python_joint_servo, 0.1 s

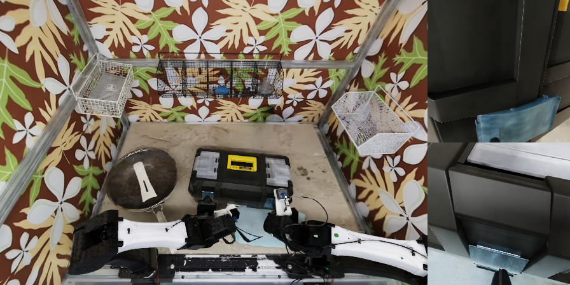R joints 69 48 28 -38 49 48, 181 -166 130, 81 7 -58, 11 -99 4, 0. L joints -75 75 35 -16 -62 39, 212 88 137, 91 -2 -41, -41 5 -91, 0. Camera -116 69 887, 63 0 -78, 0 -100 0
right.servo_j([1.205, 0.838, 0.483, -0.669, 0.848, 0.836])
right.gripper.move(0.000)
left.servo_j([-1.302, 1.308, 0.605, -0.283, -1.076, 0.680])
left.gripper.move(0.000)

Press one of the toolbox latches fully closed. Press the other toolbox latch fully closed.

right.servo_j([1.202, 0.837, 0.487, -0.637, 0.855, 0.838])
left.servo_j([-1.299, 1.316, 0.603, -0.238, -1.075, 0.680])
